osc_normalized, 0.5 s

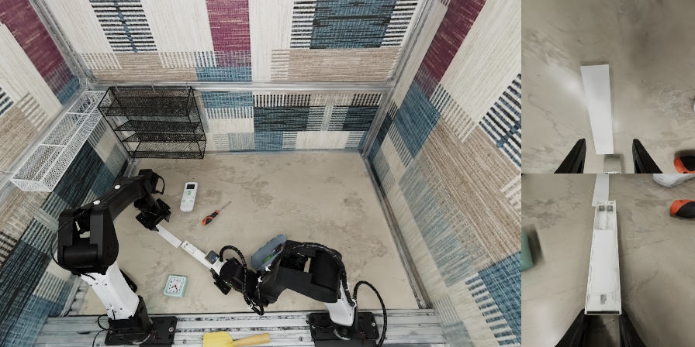R 181 99 13, 49 68 -54, 81 -58 1, 28. L 335 313 57, -2 -4 -100, 78 -63 1, 43. Camera -114 -61 890, 64 0 -77, -2 -100 -1

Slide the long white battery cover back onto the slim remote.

[0.000, 0.000, 0.000, 0.000, 0.000, 0.000, 0.77, -0.006, 0.035, -0.077, -0.002, -0.002, 0.037, 0.06]
